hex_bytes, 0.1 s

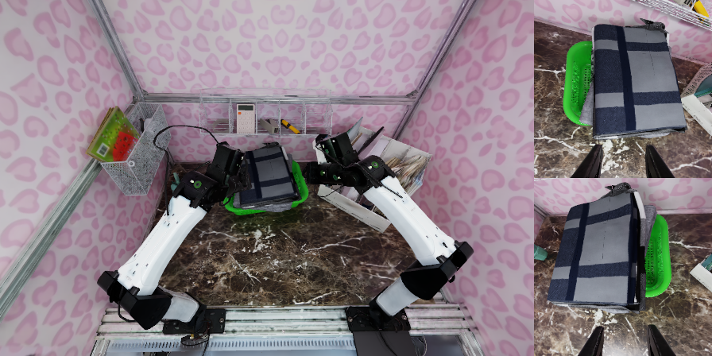R 137 549 488, -34 71 62, 94 27 21, 35. L -88 541 458, 15 68 72, 95 -30 8, 36. Camera 882, 0 76 65, 100 1 0

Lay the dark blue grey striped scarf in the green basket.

7ED8037F080A7FD7F89CF7EE7FB7F58008008009C1
